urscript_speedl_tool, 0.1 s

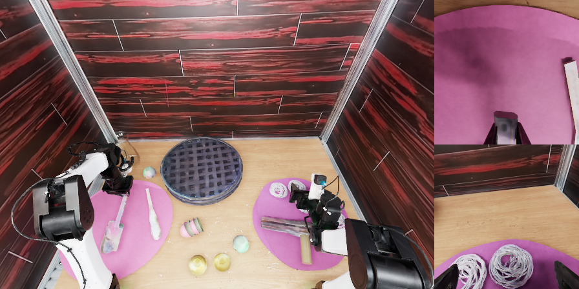R 325 697 446, 3 26 96, 99 9 -6, 94. L -401 741 452, -1 100 4, 100 1 1, 19. Camera 796, -2 71 70, 100 3 0

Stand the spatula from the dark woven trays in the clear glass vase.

speedl(in_tool([0.000, 0.000, 0.000, 0.00, 0.00, 0.00]), a=5) # right
rq_move(0) # right
speedl(in_tool([0.156, -0.032, -0.266, 0.23, 1.09, -0.11]), a=5) # left
rq_move(255) # left
